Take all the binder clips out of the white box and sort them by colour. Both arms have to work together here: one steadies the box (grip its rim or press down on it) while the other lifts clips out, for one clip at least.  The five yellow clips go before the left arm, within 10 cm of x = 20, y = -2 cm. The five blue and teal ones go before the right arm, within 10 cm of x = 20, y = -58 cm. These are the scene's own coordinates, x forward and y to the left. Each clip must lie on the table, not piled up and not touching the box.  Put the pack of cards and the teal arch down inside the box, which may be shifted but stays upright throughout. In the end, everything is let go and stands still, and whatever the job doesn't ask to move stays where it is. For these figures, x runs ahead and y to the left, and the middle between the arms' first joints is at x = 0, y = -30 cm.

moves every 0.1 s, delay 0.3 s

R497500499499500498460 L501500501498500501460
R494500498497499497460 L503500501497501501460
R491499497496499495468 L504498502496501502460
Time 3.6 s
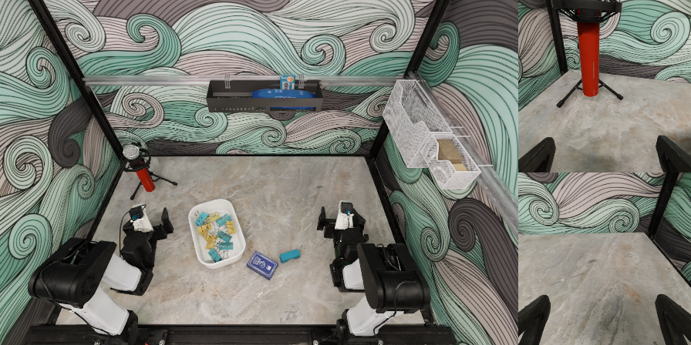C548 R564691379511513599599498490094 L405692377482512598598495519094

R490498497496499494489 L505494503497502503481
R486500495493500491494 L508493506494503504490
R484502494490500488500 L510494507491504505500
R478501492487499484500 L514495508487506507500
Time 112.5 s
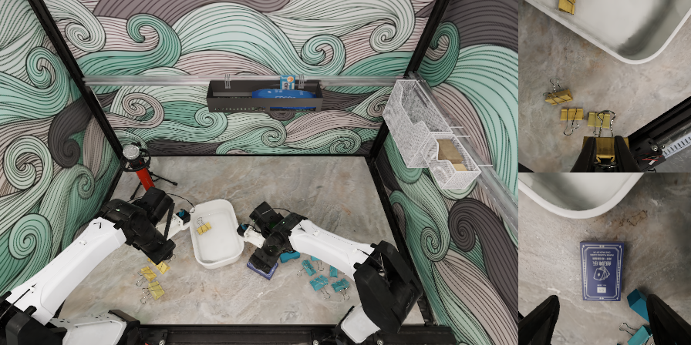C548 R500704342475596514552501585077 L431685335509599509577499436019

R498516502 L507528508505500499490
R497515504 L507527508507500498490
R496514505 L506528509507500498490
R497513504 L504527505506500499490
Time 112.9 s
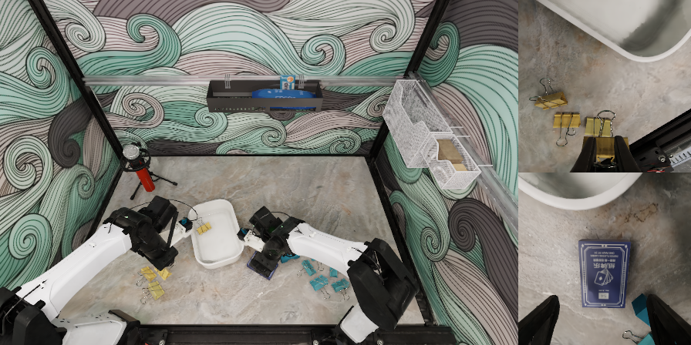C548 R500710341477596512552502586077 L430697334507600507577499436019

R498513503 L503524504504499499490
R498511504 L504519506505500498490
R497510504 L503518504504500498490
R498507504 L502512503503500499490
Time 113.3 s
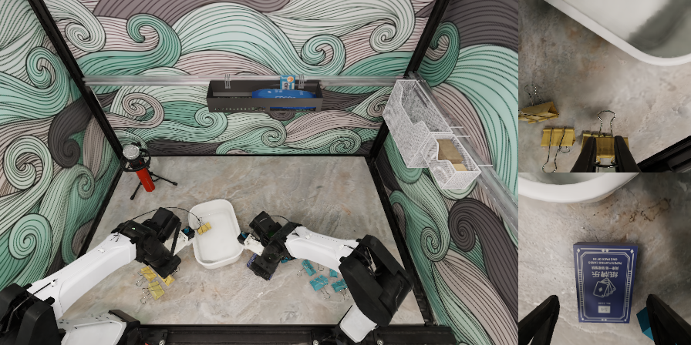C548 R500715341476596513552501586077 L430706333507599510577501436019

R498504503 L503509503
R499503503 L503508504502500499490
R500504502 L501510501
R500505502 L500510500499500500490
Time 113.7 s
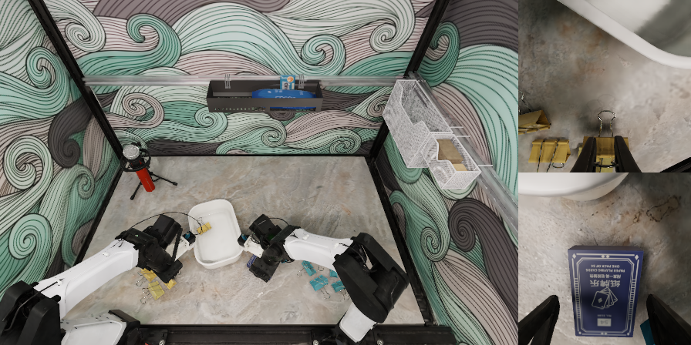C548 R499718341476596513552501586077 L430711333507599512577502436019

R500505502 L501510499
R500504502 L501509500
R501504501 L501507500
R501505501 L501505501502500499490
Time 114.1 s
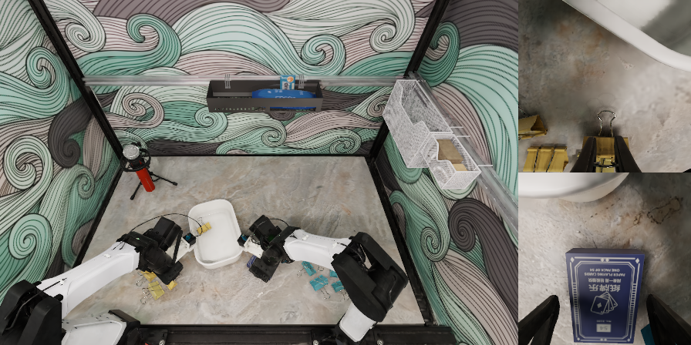C548 R499719342475596514552501586077 L430714333508599512577502436019

R500504502 L501503502
R500503502 L501502501
R500501502 L501500502
L501500502
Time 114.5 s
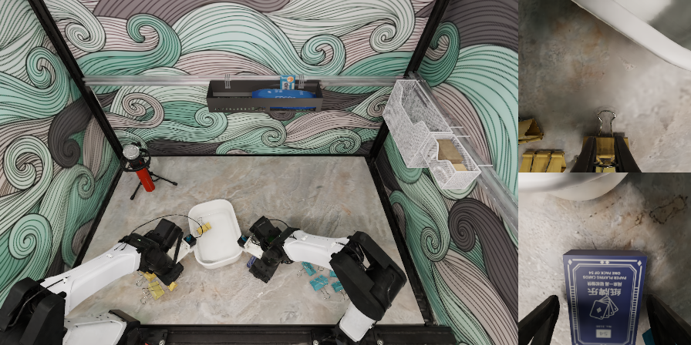C548 R499720341475596514552501586077 L430716333508599513577502436019

L501500502
hold
hold
hold
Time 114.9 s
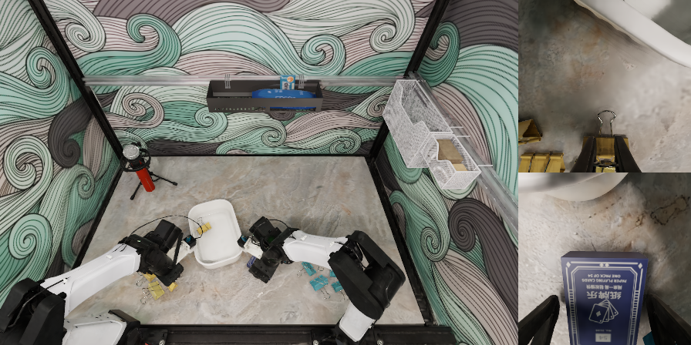C548 R499721342475596514552501586077 L430716333508599513577502436019

hold
hold
hold
R500500500500500500460 L500500499500500500514
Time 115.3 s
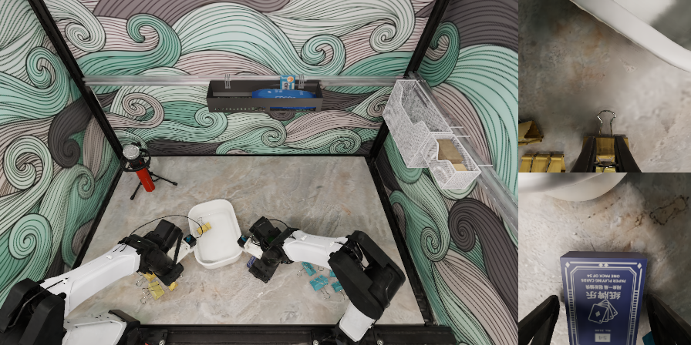C548 R499721342475596514552501585077 L430716333508599514577502436019

R500500500500500500460 L500500499499500500514
R500500500500500500460 L500500499499500500512
R500500500500500500460
R500500500500500500460
R500500500500500500460
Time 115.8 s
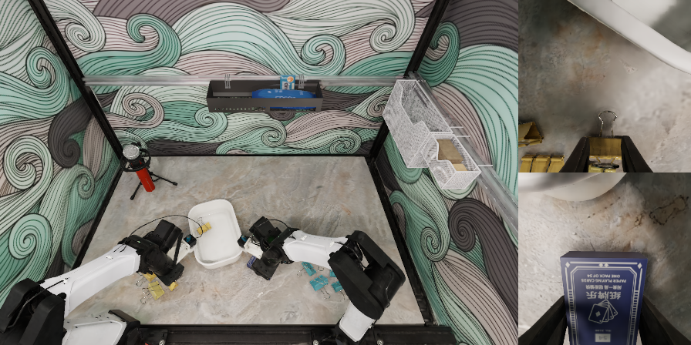C548 R499721342475596514552501585057 L430716334509599514577503436031

R500492500 L500489499
R500485500 L500479498
R500470500 L502460501
R499455501 L503445503501499500500
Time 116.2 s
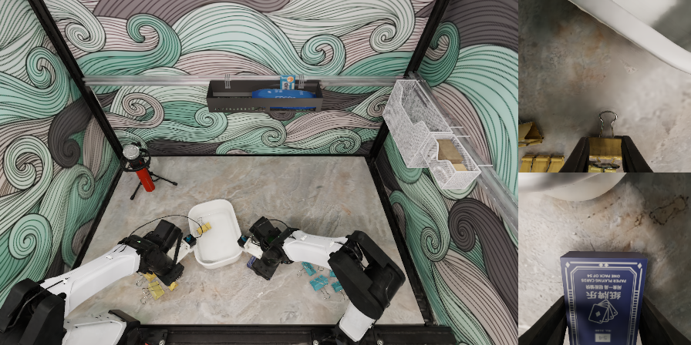C548 R499721342475596514552501585057 L430716333508599514577502436031

R498440502 L505446510500491500500
R498434502 L505456513498483501500
R502444498 L504475517495476502500
R505455495 L504488520495473503500
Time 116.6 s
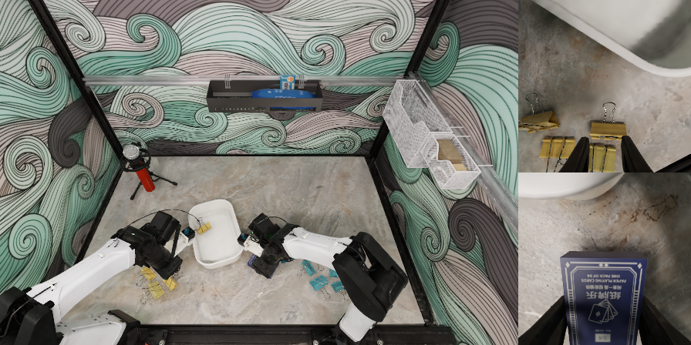C548 R499713343476596514552500585057 L431701337510598517578503437031

R507473493 L505494523496471502500
R506483493 L506493526499470501500
R504487496 L507492530501470501500
R501487498 L508492531502470501500
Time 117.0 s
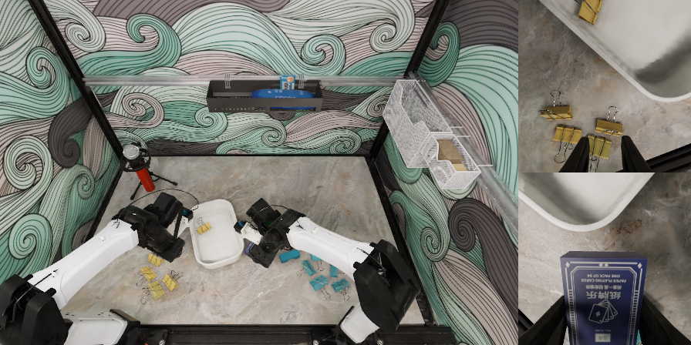C548 R498699343476596515552500585057 L433696344504599515590503456031

R499486500 L508493531502470501500
R499485501503500503490 L508493531502469501500
R498486502503500503490 L507493530503469501500
R498490502 L507493530503469501500
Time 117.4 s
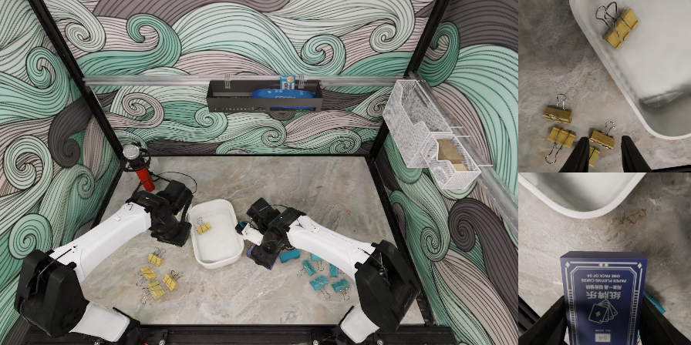C548 R500699342478597512552501585057 L435694354499599516598503483031

R499496501 L507494529503470501500
L507494530503470501500
L507495530504470501500
L507496529504470501500
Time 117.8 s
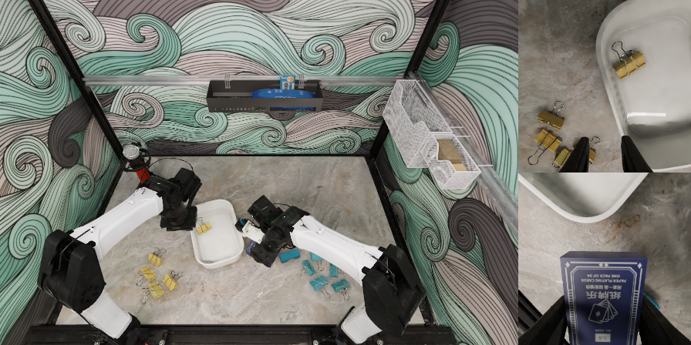C548 R499696342475596515552500585057 L438692365495598518599503511031

L507501527504471502500
L506506524503474502500
L504508516502480502500
L502511510501486502500
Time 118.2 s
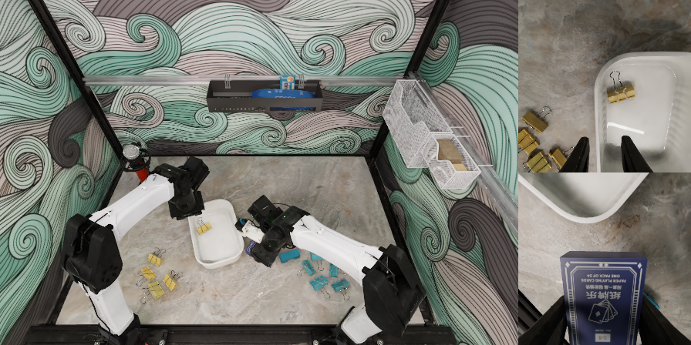C548 R499696342475596515552500585057 L440691376491597520592501538031

L501511507501491502500
L502511507501493502500
L503511507501495502500
L503510507501496502500
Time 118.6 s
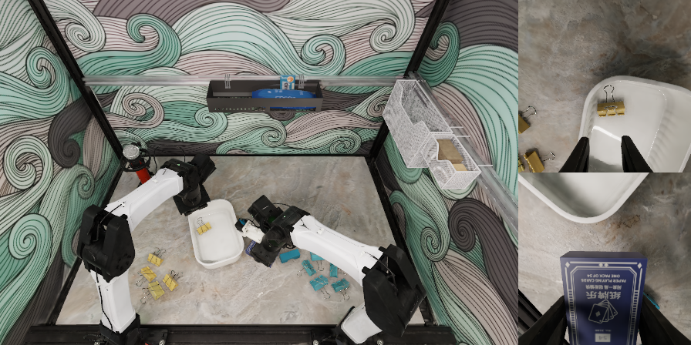C548 R499696342475596515552500585057 L441694380487597519585501552031

L503510506501498502500
L502510505501498502500
L502511505501499502500
L501512503501499503500
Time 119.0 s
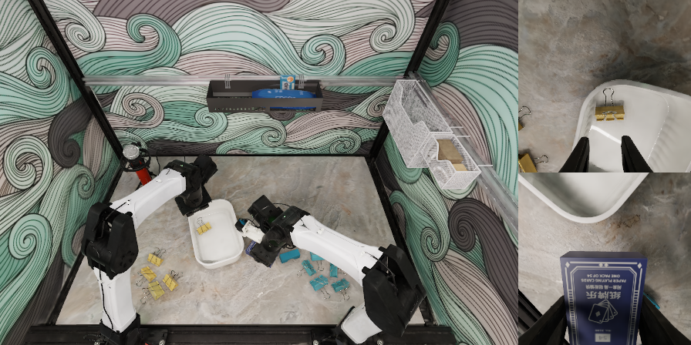C548 R499696342476596515552500585057 L442697381487597519584501555031

L500511501500499503500
L500510499499499503500
L500509499499499503500
L499509498499499503500
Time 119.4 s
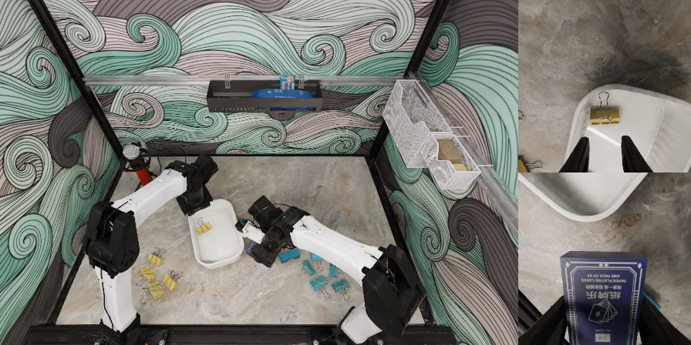C548 R499696342476596515552500585057 L442698383487597521584499555031

L499508498499499503500
L500508498499499503500
L500505498
L500502499
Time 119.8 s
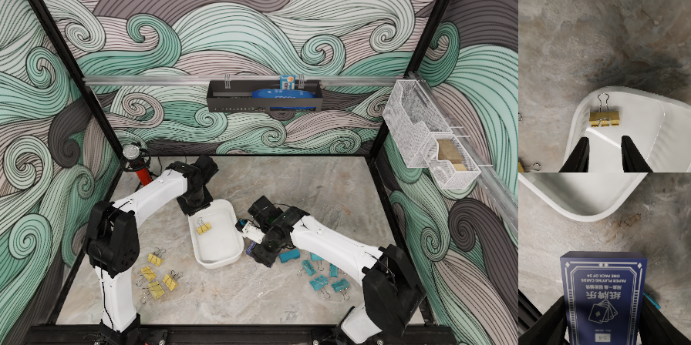C548 R499696342476596515552500585057 L442699383486597521583500555031

hold
hold
hold
hold
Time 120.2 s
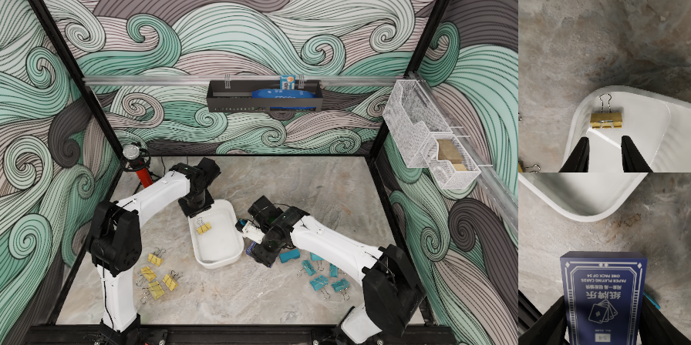C548 R499696342476596515552500585057 L442700382484597520583502555031

L501507500499500499506
L502514500498501499506
L502522500
L503526500498501498500
L503524501498501497500
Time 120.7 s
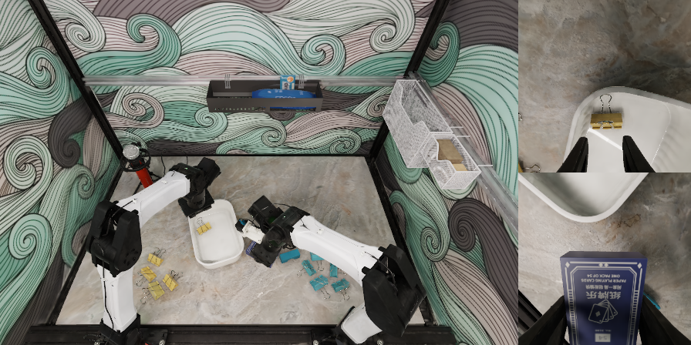C548 R499696342476596515552500585057 L442701382484597520583502556037

L504515502499501497500
L505511503500501497500
L505510502500502497500
L504512500499501497500
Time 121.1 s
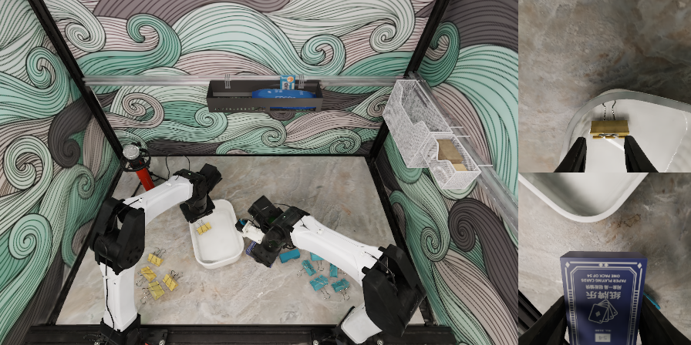C548 R499696342476596515552500585057 L442709382483597518583504555037

L503513500499501497500
L503510500499501497500
L503510500499501497500
L504510500499502497500
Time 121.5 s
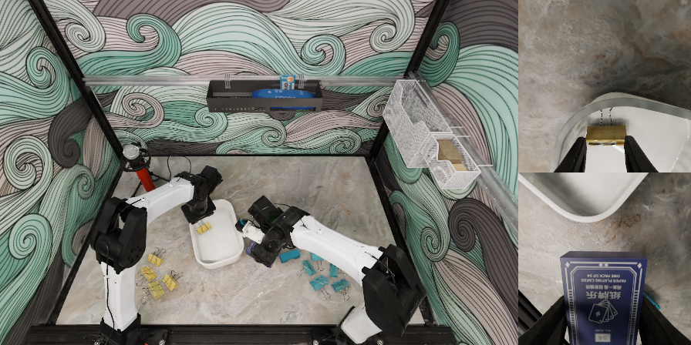C548 R499696342476596515552500585057 L442711382484597519583503556037

L504509500499502498500
L504507499498502498500
L504504500498501498500
L503503500
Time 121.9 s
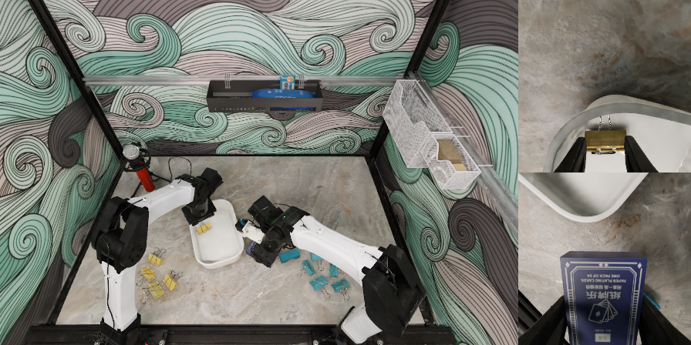C548 R499696342476596515552500585057 L442713382484597519583503556037

L503502500
L503500500499501497500
L503499500
L503499500
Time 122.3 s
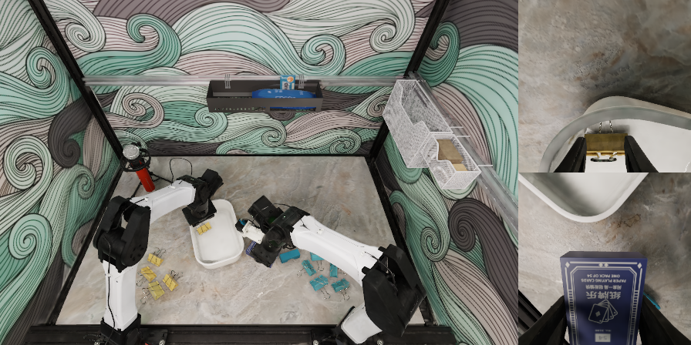C548 R499696342476596515552500585057 L442715382484597518583503555037

L502499501
L501499501
L500499501
L500499502
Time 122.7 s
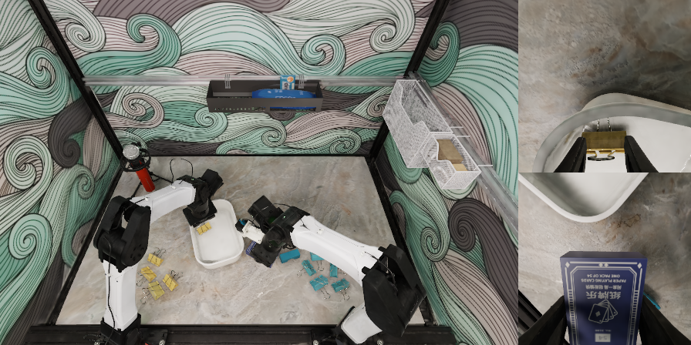C548 R499696342476596515552500585057 L443715382486598517584502555037

L499499501
L499499501
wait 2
L499499501501500501463
L499499501501500501463
L499499500501500501482
